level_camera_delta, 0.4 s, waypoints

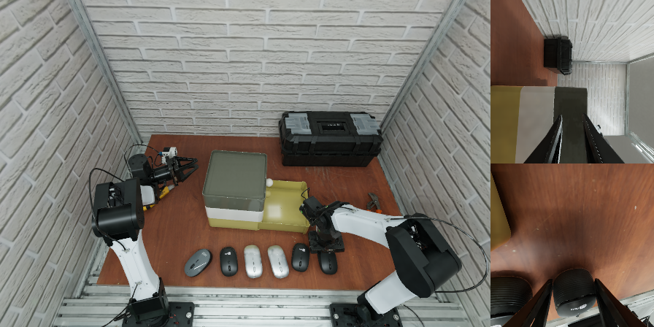R 288 857 321, 21 98 -1, 98 -22 -1, 56. L -180 696 571, 91 1 42, -1 -100 3, 30. Camera 880, 1 77 64, 100 -1 0

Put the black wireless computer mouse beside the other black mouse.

R501497498499500499513 L500500500500500500499
